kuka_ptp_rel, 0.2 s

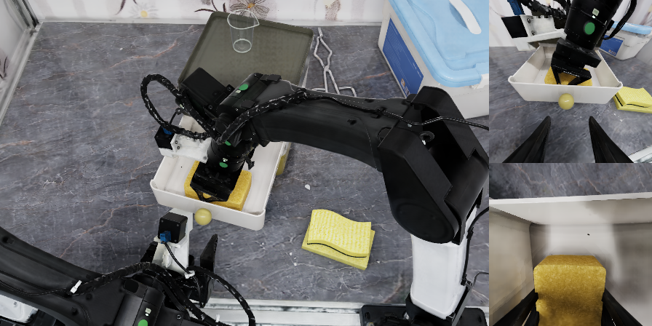R joints 53 110 86 -50 -10 -19, 223 54 98, 0 31 -95, 96 -27 -8, 65. L joints -103 83 35 -38 -68 -89, 107 69 121, 90 -25 -35, -25 -97 6, 54. Camera -146 -26 773, 52 3 -85, 4 -100 -1

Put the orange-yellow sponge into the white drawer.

R: PTP_REL {A1 0.16, A2 -0.24, A3 -0.15, A4 0.20, A5 0.27, A6 0.08}
R: GRIP(78.7)
L: PTP_REL {A1 -0.06, A2 -0.04, A3 -0.08, A4 0.00, A5 -0.01, A6 -0.10}
L: GRIP(55.0)
